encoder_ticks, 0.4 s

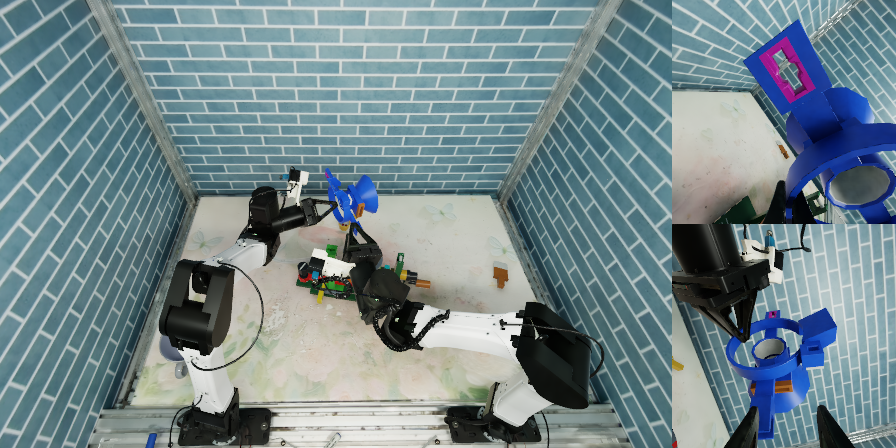R joints 60 93 54 49 48 -87, 332 17 315, 97 20 10, -7 -19 98, 40. L joints -13 107 69 35 53 -47, 461 61 267, 41 -91 -4, -57 -29 77, 6. Camera -126 62 903, 64 -1 -77, -1 -100 1
2730,3110,2658,2604,2596,1055,40,1900,3271,2835,2441,2650,1509,6

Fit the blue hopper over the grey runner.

2757,2959,2843,2036,2493,1379,40,1897,3258,2821,2444,2654,1510,0
